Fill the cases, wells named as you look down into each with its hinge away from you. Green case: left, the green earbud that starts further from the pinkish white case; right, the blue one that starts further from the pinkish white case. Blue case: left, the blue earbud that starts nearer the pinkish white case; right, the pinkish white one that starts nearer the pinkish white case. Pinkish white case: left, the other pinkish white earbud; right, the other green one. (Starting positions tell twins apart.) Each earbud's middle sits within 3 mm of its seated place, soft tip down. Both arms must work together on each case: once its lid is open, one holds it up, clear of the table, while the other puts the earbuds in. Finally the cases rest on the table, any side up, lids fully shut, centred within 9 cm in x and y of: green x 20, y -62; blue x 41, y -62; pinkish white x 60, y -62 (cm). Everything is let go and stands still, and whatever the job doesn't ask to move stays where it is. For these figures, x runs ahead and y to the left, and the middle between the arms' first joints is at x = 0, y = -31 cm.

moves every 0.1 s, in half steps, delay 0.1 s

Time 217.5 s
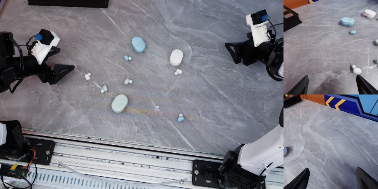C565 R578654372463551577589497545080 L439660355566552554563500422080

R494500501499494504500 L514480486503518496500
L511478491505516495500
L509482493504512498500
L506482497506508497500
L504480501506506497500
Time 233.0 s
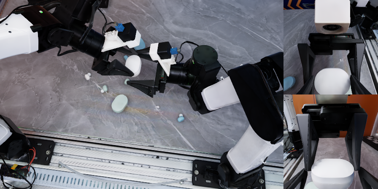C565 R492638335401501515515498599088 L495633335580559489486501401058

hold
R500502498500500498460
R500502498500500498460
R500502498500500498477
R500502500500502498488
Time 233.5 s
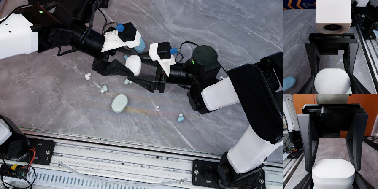C565 R492638335401501514514498599059 L495633335580559490486501401058

R502500500500502498488
R502500500500502500488
L498498500499500494500
L498496500498500486500
L496494501496500472500
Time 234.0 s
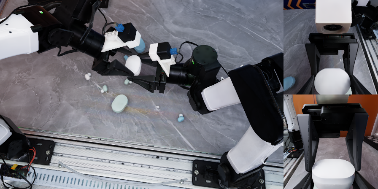C565 R493639334401502515515499599059 L495634334580558489486500401058

R500494502 L496484499495502458500
R499488506 L494478501496502450500
R499486506506500503490 L494476503497502448500
R501486506506500503490 L494476503496502452500
R501486506506500503490 L496476502496502456500
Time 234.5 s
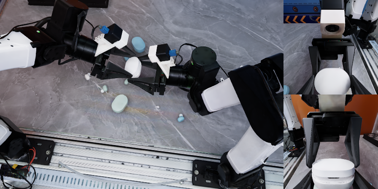C565 R492640334401503515515500599059 L494634334593534487486499401058

R501486504504500503490 L496478502497500460500
R499490504 L496482502497502462500
R498492502 L496484502495502464500
R498494502 L497486504496500468500
R498494502 L496488502497500474500
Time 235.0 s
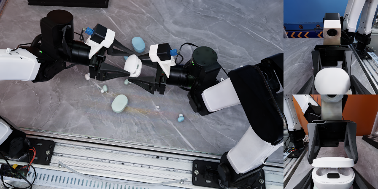C565 R493639334401502515515499599059 L493632335598511486486500401058

R498494502 L496488502497500480500
R498496500 L498492502498498488500
L498494500499498494500
hold
R500508498
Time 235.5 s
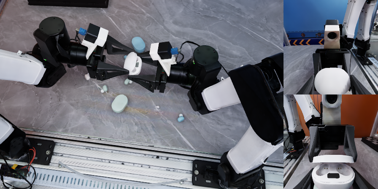C565 R493637335401500515515497599059 L492630335599502486486502401058

R500510498 L500506500
R500510498 L500506500
R500510498 L500506500496500502519
R500510498 L500506502496500502519
R500510498 L500504502498500500511
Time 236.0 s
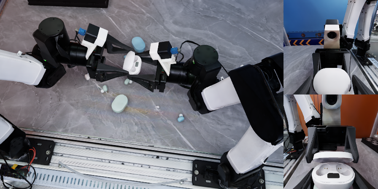C565 R492636335401500515515496599059 L492631335599503486486500401076

R501514496
R501514494 L500496502
R501512494 L500492502
R501512494 L500492502
R501510494 L500494502
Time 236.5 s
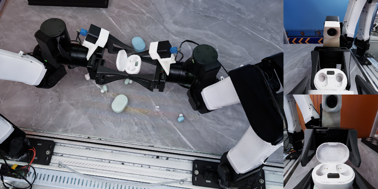C565 R492637335401500515515497599059 L493632335599503486486499401076

R501508496 L500494502
R501506496
hold
hold
hold
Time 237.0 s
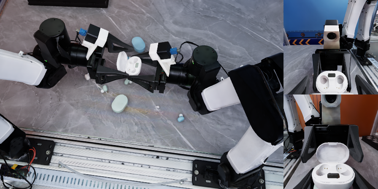C565 R492638335401501515515499599059 L493631335599502486486500401076

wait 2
L486492504
L472484506
L446476505498498502500
L424466508499494504500
L435472498
L439502498491490511500
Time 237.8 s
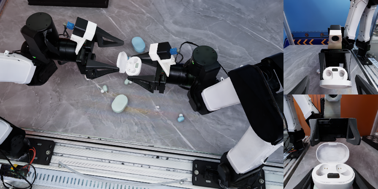C565 R492638335401501515515498599059 L485626338600502491490502400076

L439534500482482516500
L433554511477472523500
L435558514479466525500
L444568519479462529460
L446580519478460533460
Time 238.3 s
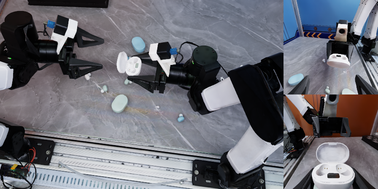C565 R492638335401501515515498599059 L472631341599512507508494401058

L446586521478460535478
L446586519481460539500
L448588517483462540500
L447588513483464542500
L447588511485466544500
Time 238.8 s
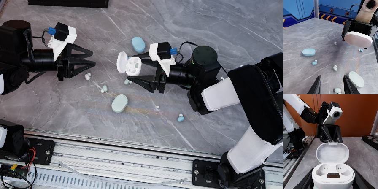C565 R492638335401501515515498599059 L464644345590534527533488406036

L449588509486466546500
L452582504488468546500
L458574499489472542500
L467560496490480535500
L473550495492484533500
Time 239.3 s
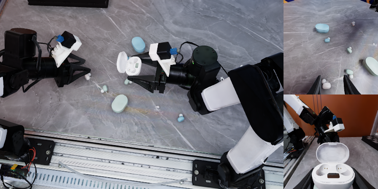C565 R492638335401501515515498599059 L457657346573557539553491415036

L479542497494486529500
L483536496495488527500
L484532498495490523500
L484528498494490519500
L488524500494490517500
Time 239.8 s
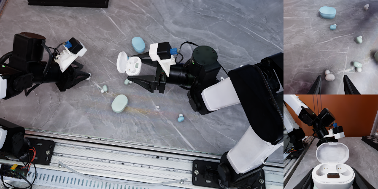C565 R492638335401501515515498599059 L454664346561568541558497419036

L494522499494490517500
L496518499494492517500
L494510503497494510500
L495500505499494506500
L497494506
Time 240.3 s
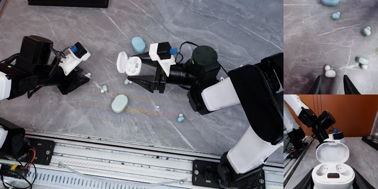C565 R492638335401501515515498599059 L453668345554574541561500421036

L499492506
L501492504
L502492504
L502492504
L502494502
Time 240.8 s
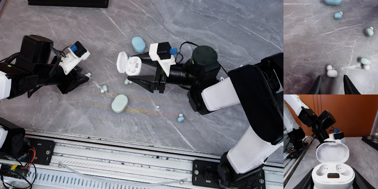C565 R492638335401501515515498599059 L453667346553574542562500422036

hold
hold
hold
hold
hold
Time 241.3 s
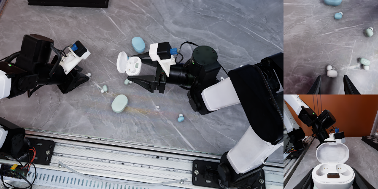C565 R492638335401501515515498599059 L453667346552574542562500422036

L502504504
L507512505502502500500
L507518505
L507522507
L505522505
L505524505
L502524502
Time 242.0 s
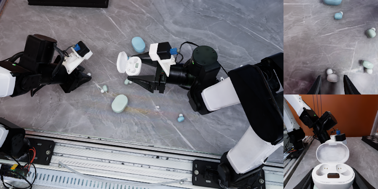C565 R492638335401501515515498599059 L455669348553574542561500421036

L502526498
L499526496
L499522494
L497520492
L495516493
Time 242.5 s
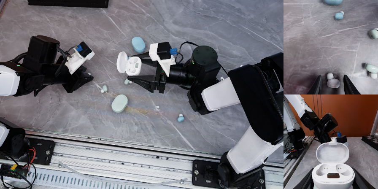C565 R492638335401501515515498599059 L456671348553573542561501421036

L495518491
L495518491
L495518491
L495514493
L498508496
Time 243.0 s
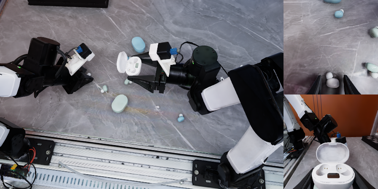C565 R492638335401501515515498599059 L455673347553574542561500421036

hold
hold
hold
hold
L498502498500502500478
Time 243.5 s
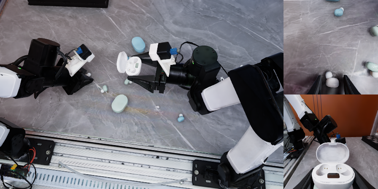C565 R492638335401501515515498599059 L455673347553574542561501421036

L498502498500502500478
L500500500500502500488
L502500498500502500495
L502500498498502500495
L500500498498502500495
R491502489500492500490 L498486498498502500505
R479504478498486498490 L497472494
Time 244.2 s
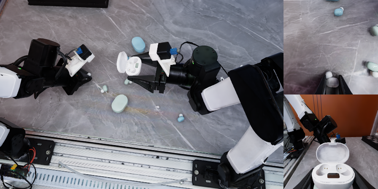C565 R492638335401501515515498599059 L455673347553574542561501421019

R458508455496468499490 L498438488501506504500
R438508437494454499490 L502404488507510507500
R428512428492446497490 L512378482514526518500
R428510423492444497490 L514378468516536530500
R443508435492454497490 L512392450516546546500
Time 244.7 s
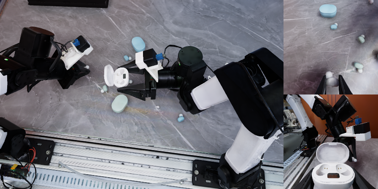C565 R483640325400502493493501600059 L457657346554572542555508417019

R457508449492462497490 L506406439519550554500
R478504471494476497490 L500416437522554560500
R488502485494486499490 L496420440524554561500
R495498493496492499490 L495426446528554561500
R496498497496496499490 L496434450528554561500
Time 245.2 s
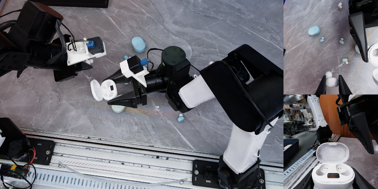C565 R476642317403503475475503597059 L466633336547580536511535407019

R496496497 L492448453528554563500
R496496499 L492450457530554563500
R496496499 L493456459532554560500
R496496501 L493458461534554558500
L493466465536554558500
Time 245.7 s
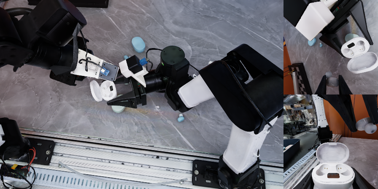C565 R476641317404503473474504596059 L471623326534587535462547420019

L496470466535554556500
L496478470537554556500
L498484470537554556500
L500492472537556556500
L503498473537556554500
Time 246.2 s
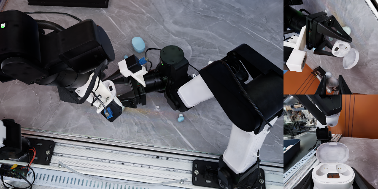C565 R476641317404503473473505596059 L476621316521588542421540454019

L501510480536550548500
L500518484534546542500
L496526501526530531500
L492538515519518522500
L493536523514508512500
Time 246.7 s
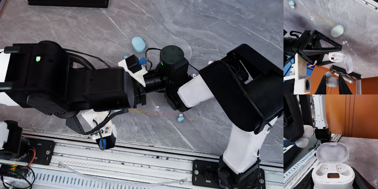C565 R476641317404503473473505596059 L478627312514586550405525483019

L497530523511504507500
L499514520508500501500
L496502519508498501500
L494494515506498501500
L490494513506498501500
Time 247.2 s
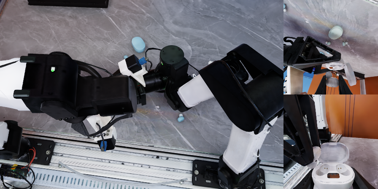C565 R476641317404503473473505596059 L479632313514585551404524487019

L487494512506498503500
L487494512506496503500
L487494510504496503500
L489494507
L490496503
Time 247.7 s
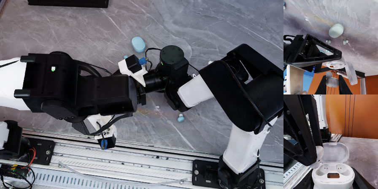C565 R476641317404503473473505596059 L479631314513584553404523487019

L494496501
L498496500
hold
L502496498
L502496500
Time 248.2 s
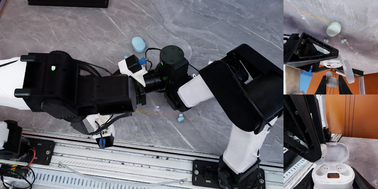C565 R476641317404503473473505596059 L478631314511584553403522486019

L504496499
L504496499
L504496499
L504496499
L504496499
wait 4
L498504500502504500500
L496506502502508500500
L494508503502512500500
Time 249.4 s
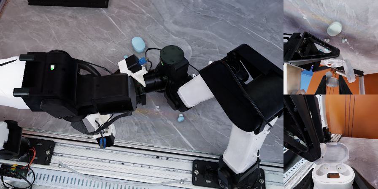C565 R476641317404503473473505596059 L478630314513584553404523487019

L493514505504514503500
L494516503503512506500
L498516502503508506500
L498514500501506504500
L496516501501504504500
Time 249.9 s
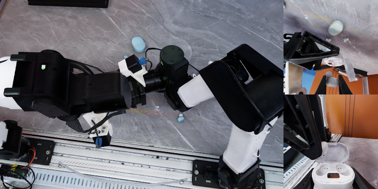C565 R476641317404503473473505596059 L478630315516583554403524491019

L496520501501504504500
L498524500
L500524500
L504524499
L502522500
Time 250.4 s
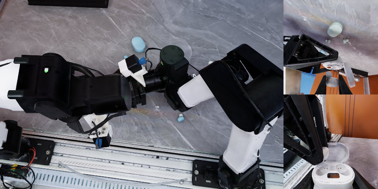C565 R476641317404503473473505596059 L478633315516583554403524492019

L502522500
L502520500
L502516500
L500514500
L500512500
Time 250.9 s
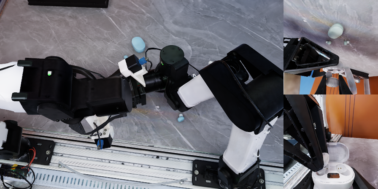C565 R476641317404503473473505596059 L478635315517583554403525492019

L498512500
L498512500
L498512500
L498508500
L500506500
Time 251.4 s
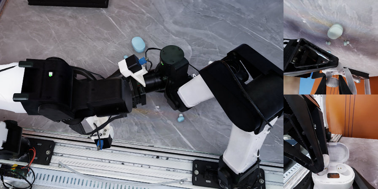C565 R476641317404503473473505596059 L478636315516583554403524493019

hold
hold
hold
hold
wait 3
L500500500500500502514
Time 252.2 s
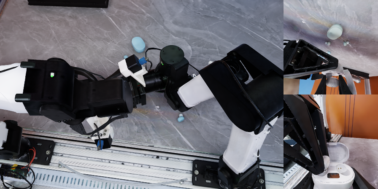C565 R476641317404503473473505596059 L478636315516583554403523493019

L500500500500500502505
hold
L496498499
hold
hold
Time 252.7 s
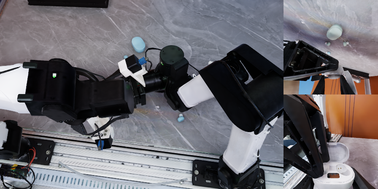C565 R476641317404503473474505596059 L478636315515583554403522493024

hold
L498488500
L498480500
L498454498498498496500
L496434497493496495500
R513516492 L501438508478488485500
R527532487 L500458518461478479500
R554532467 L502492528446470473512
